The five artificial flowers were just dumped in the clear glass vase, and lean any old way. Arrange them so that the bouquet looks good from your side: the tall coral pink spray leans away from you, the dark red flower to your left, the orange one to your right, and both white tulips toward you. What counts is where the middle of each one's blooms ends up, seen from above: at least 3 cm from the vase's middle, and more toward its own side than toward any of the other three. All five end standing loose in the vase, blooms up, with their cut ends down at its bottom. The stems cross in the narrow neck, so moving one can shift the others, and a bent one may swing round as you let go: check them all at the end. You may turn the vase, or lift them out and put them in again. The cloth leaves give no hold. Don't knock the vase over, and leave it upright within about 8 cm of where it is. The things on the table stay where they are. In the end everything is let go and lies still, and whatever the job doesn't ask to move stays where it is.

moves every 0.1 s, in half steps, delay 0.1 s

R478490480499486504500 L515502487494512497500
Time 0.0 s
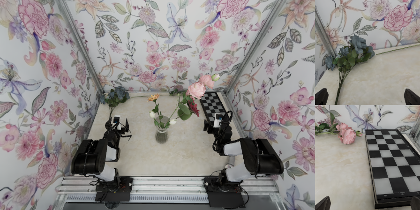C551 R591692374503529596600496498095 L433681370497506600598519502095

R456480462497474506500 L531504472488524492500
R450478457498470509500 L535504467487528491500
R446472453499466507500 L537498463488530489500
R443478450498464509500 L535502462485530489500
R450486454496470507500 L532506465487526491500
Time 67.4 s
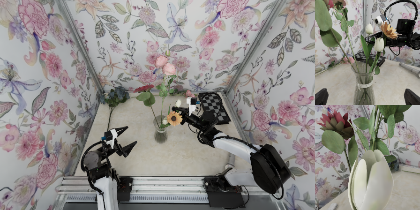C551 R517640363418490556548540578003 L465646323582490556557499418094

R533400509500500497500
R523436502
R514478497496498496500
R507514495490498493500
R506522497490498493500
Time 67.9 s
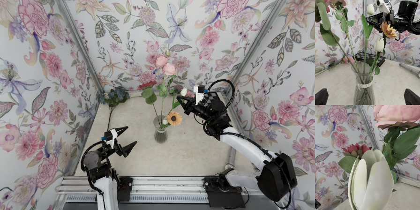C551 R521624365419488557549539578003 L465646323582490556557499418094

R508512497494498495500
R508506497
R507500495
R503496494
R503494494
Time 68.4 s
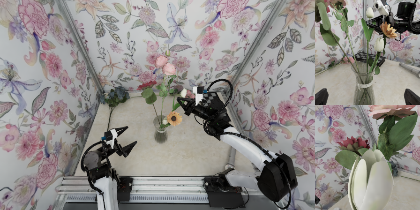C551 R521626365418492557549541577003 L465646323582490556557499418094

R501496499
hold
hold
hold
R494486497504514490500
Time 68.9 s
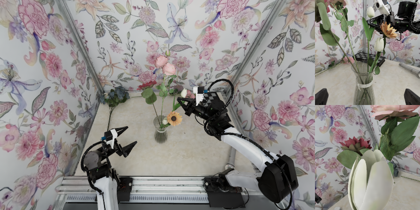C551 R521626364418491556549540578003 L465646323582490556557499418094

R490474493505526480500
R479454478510532477500
R473446467515532475500
R472464469516534474500
R474482476514534473500
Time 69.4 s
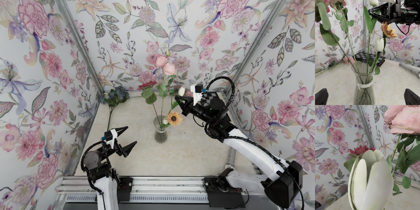C551 R516614357423493563560527575003 L465646323582490556557499418094

R474496478514536473500
R475496477516536474500
R475494474517536475500
R473492473520536478500
R469500474520536478500
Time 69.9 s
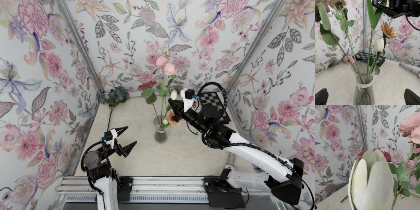C551 R507611348431495573572509569003 L465646323582490556557499418094

R464510475522534476500
R461514475523534478500
R462510473525534482500
R462514470526532486500
R460522469526530489500
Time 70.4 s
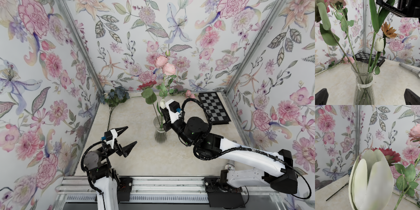C551 R497614340441494580580488559003 L465646323582490556557499418094

R462542470522524491500
R463564472517520491500
R475554483511514494500
R488556495507510498500
R502560504503506503500
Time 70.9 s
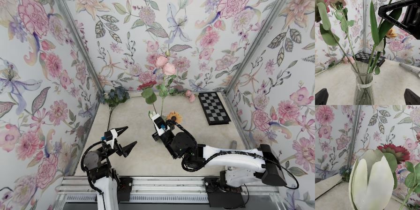C551 R490622335446489584583476550003 L465646323582490556557499418094

R506574511
R505586515
R508584521
R509580522
R508576518500500503500
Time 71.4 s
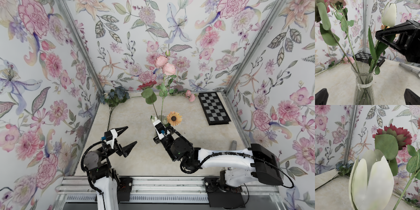C551 R493636338449489585584474547003 L465646323582490556557499418094

R506576517
R505554510
R503548508
R502544507
R503550508497498503500
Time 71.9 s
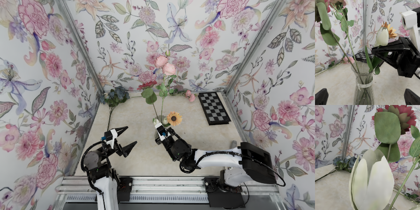C551 R494645341449489586585474547003 L465646323582490556557499418094

R502546504
R502538504
R502536504
R502542504
R503544503
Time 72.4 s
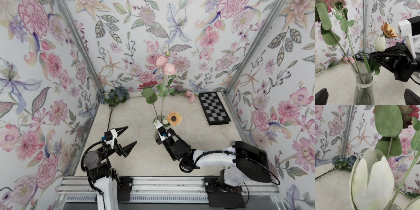C551 R495649343449489586585474546003 L465646323582490556557499418094

R503540503
R503538503497498500500
R503538503
R500534500
R501528499
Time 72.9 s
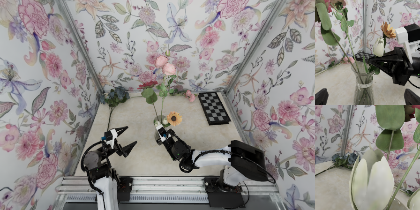C551 R496653344449489586584473547003 L465646323582490556557499418094

R500524497
R501524499
R501524499
R501524499
R499522499
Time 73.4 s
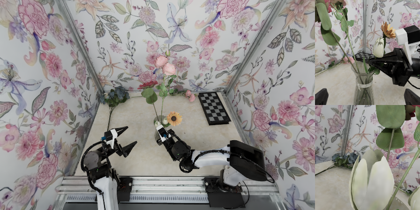C551 R496654344449489585584473547003 L465646323582490556557499418094

R499512499
R499508499
R499506499
R499506499
R499506499
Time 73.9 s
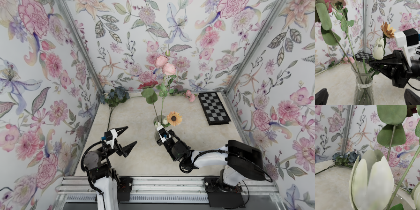C551 R496655344449489585584474547003 L465646323582490556557499418094

R499506499
R499506499
R499506499
R499506499
R499506499
R499504499
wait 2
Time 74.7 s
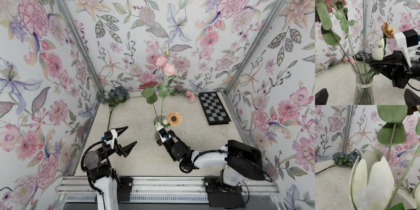C551 R496656344449490585584475547003 L465646323582490556557499418094

hold
R499502499500500500514
R499502499500500500514
R500500500500500500509
R501494501
R501490501
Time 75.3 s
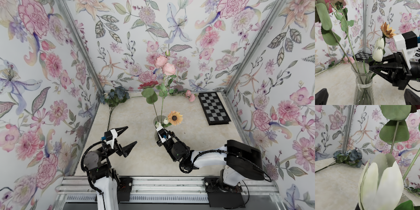C551 R496657344448491585584474548016 L465646323582490556557499418094

R503490500
R519486479501504501500
R532482459500508500500
R545476436500508500500
R551466427501508501500
R543474450501510499500
